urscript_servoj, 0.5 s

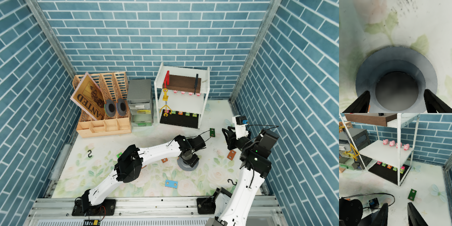R joints -37 46 55 -42 -51 -27, 258 -332 304, 88 32 -35, 33 -94 -1, 29. L joints -65 141 124 -58 -5 -21, 238 -180 34, 19 -19 -96, -70 -72 1, 76. Camera -128 -60 894, 64 -1 -77, -1 -100 1
servoj([-0.6433, 0.8066, 0.9527, -0.7265, -0.8979, -0.4663]) # right
rq_move(175) # right
servoj([-1.1368, 2.4693, 2.1693, -1.0162, -0.0954, -0.3619]) # left
rq_move(46) # left

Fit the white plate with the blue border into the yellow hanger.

rq_move(176) # right
servoj([-1.1335, 2.4682, 2.1445, -1.0013, -0.0855, -0.3548]) # left
rq_move(69) # left
